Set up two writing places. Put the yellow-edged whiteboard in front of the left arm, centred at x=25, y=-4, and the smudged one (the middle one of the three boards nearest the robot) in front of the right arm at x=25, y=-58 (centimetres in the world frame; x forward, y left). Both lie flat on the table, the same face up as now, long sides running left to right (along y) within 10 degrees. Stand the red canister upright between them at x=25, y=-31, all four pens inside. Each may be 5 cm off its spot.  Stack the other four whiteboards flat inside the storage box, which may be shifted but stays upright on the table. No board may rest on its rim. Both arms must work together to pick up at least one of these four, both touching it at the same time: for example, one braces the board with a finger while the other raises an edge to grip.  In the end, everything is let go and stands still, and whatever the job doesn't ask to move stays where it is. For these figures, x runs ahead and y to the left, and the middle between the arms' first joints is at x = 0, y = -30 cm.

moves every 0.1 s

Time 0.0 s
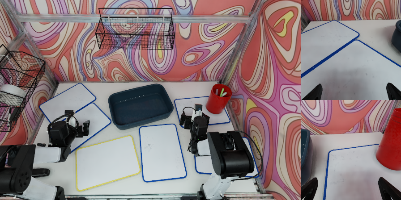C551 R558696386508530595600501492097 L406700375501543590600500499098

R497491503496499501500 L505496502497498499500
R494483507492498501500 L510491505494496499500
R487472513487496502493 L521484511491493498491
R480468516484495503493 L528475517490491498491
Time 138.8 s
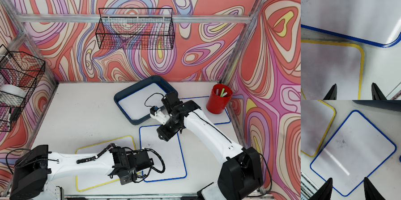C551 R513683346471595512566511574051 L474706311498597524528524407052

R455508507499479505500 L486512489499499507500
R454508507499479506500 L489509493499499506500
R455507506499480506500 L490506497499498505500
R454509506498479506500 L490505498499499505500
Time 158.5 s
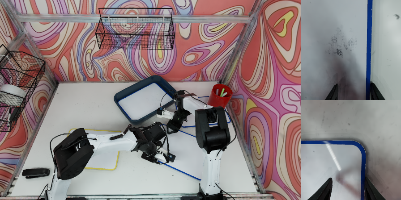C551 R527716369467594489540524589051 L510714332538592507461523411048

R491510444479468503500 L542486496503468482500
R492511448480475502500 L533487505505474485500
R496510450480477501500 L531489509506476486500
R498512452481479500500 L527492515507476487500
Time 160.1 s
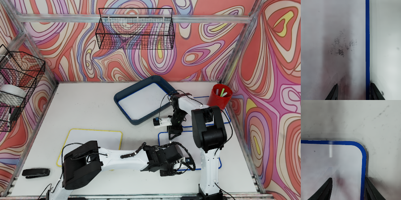C551 R526716361474593476495524597051 L527714320545587522505522403048

R504508456478495495500 L505497523509492497500
R504507456478496495500 L504496523509492497500
R500500500500500500500 L500500500500500500500
L500500500
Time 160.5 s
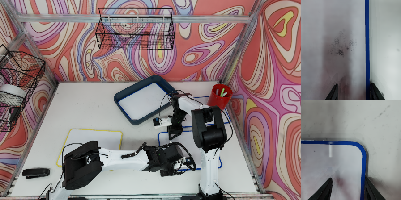C551 R526716362474594476494523597051 L527714320545587522506522403048

hold
R499501497 L500500502
R499501496 L500500502
R500501496 L501500502
R500501497 L501500502
R500501497 L501500502
R500500497
R500500497
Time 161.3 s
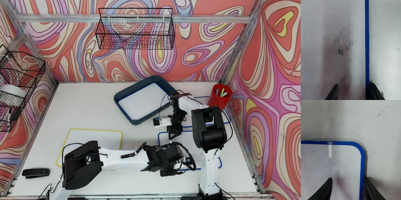C551 R526716362474594476494523597051 L527714320544587522505522403048

R500500497
R500501497
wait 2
R500498502 L501497498
R500496504 L501495495
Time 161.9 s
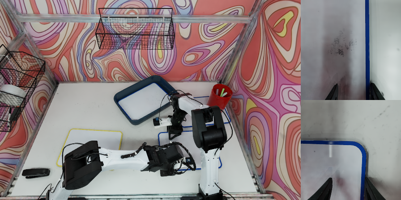C551 R526716361474593476494524597051 L527714320544587522505522403048

R501484508 L499484492
R502475512 L497473489
R506468514501505500500 L495461499500493499500
R511466511501510500500 L494449507499488498500
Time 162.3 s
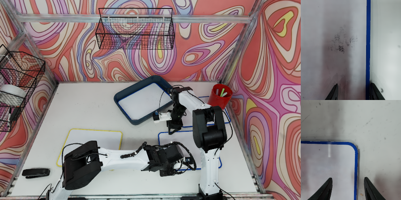C551 R525708365474594477495522597051 L526713321541588523508521403048

R519467511501517501500 L483439516498481495500
R525462517504522501500 L469437521498476494500
R525461521507522502495 L455445520498475495500
R521463522508520502495 L450458518498477497500
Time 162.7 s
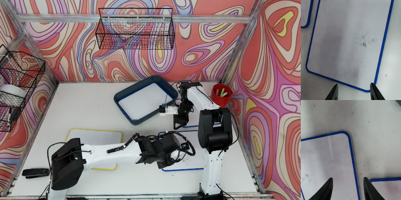C551 R533700369471594484514521597048 L520697327541586530529520406048

R518468520507518503500 L449470511497480499500
R512476516506514503500 L461480504497485500500
R514477517506513503500 L461480503497486499500
R516475519507514503500 L458478504498486498500
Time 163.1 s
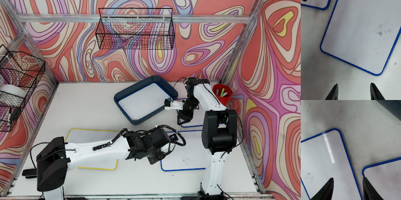C551 R538695372469595490527519594047 L508693330535587534543517411048

R519471523508516503500 L451475505498485497500
R516474520508513502500 L460475505500487497500
R516474519508513502500 L461476504500487497500
R517474520507514502500 L459479502499487497500
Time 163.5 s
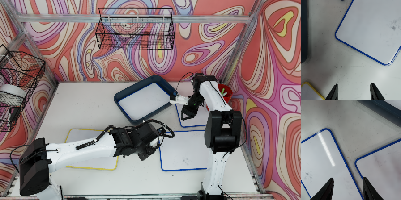C551 R543691377468595497539516591047 L497688333532587537555515418048

R521472523508516503500 L451481502498486498500
R518475520508513503500 L458482502499488498500
R518479519507513503495 L459481501500488498500
R518480520507514502495 L457483500499488498500
